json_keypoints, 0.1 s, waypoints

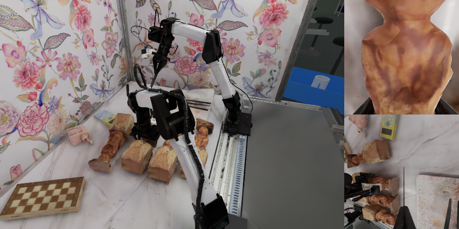R 423 -295 234, 20 47 -86, -6 -87 -49, 2. L 350 16 32, -1 0 -100, -100 -1 1, 77. Camera 11 595 675, 28 -75 -59, -94 -34 -1
{"right": {"points": [398.7, -351.6, 337.6, 423.7, -286.0, 239.7, 422.3, -304.8, 229.1]}, "left": {"points": [350.6, 16.9, 151.5, 301.2, 16.1, 31.8, 398.5, 16.7, 31.2]}}

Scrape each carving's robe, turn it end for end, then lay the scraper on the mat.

{"right": {"points": [398.7, -351.8, 337.5, 423.5, -286.7, 239.3, 422.3, -304.1, 229.5]}, "left": {"points": [350.2, 16.8, 148.3, 320.2, 18.0, 28.7, 376.6, 18.5, 27.9]}}
